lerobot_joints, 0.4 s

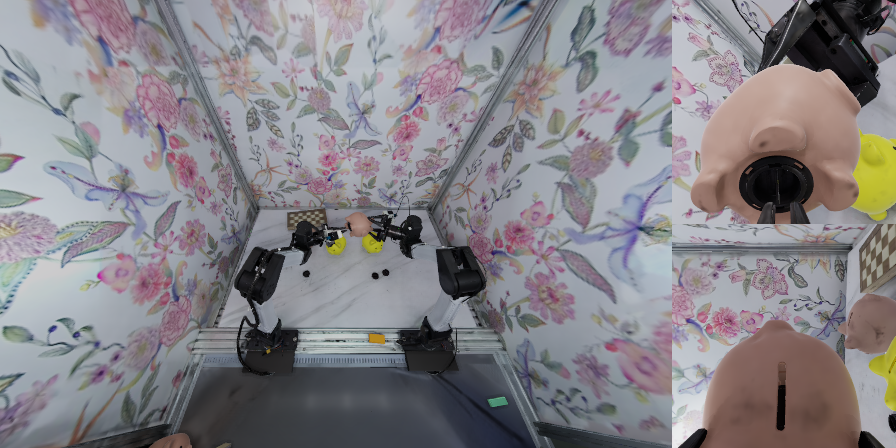R joints 8 105 54 49 -61 89, 420 -96 231, 37 93 -1, -1 0 -100, 77. L joints -22 104 51 53 48 42, 390 22 232, 37 -93 0, -68 -27 -69, 9. Camera -133 55 885, 65 0 -76, 0 -100 0
{"right_j1.pos": 7.9, "right_j2.pos": 105.3, "right_j3.pos": 54.4, "right_j4.pos": 48.7, "right_j5.pos": -60.9, "right_j6.pos": 89.1, "right_grip.pos": 82, "left_j1.pos": -21.8, "left_j2.pos": 103.6, "left_j3.pos": 51.3, "left_j4.pos": 53.1, "left_j5.pos": 47.6, "left_j6.pos": 42.2, "left_grip.pos": 10}

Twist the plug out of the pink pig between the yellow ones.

{"right_j1.pos": 8.5, "right_j2.pos": 105.3, "right_j3.pos": 54.3, "right_j4.pos": 48.7, "right_j5.pos": -60.6, "right_j6.pos": 89.1, "right_grip.pos": 39, "left_j1.pos": -21.9, "left_j2.pos": 103.9, "left_j3.pos": 51.7, "left_j4.pos": 52.7, "left_j5.pos": 47.5, "left_j6.pos": 42.0, "left_grip.pos": 9}
